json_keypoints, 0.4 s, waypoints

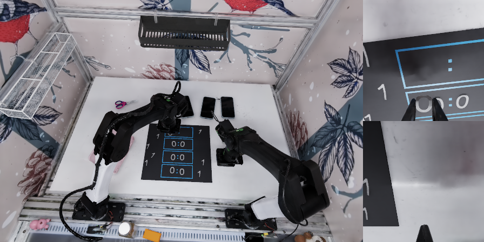R 207 -208 66, -1 0 -100, 1 -100 0, 0. L 365 46 49, 11 -2 -99, -9 -100 1, 19. Camera -113 -13 872, 55 1 -83, 5 -100 2
{"right": {"points": [208.0, -207.3, 185.7, 206.7, -197.7, 65.7, 207.0, -217.7, 65.7]}, "left": {"points": [352.2, 49.1, 168.0, 363.3, 26.8, 49.0, 366.9, 65.7, 48.5]}}

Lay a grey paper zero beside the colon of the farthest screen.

{"right": {"points": [208.2, -207.2, 185.7, 206.9, -197.8, 65.7, 207.2, -217.8, 65.8]}, "left": {"points": [376.2, -18.4, 145.0, 392.8, -35.4, 26.0, 392.0, 0.0, 26.1]}}
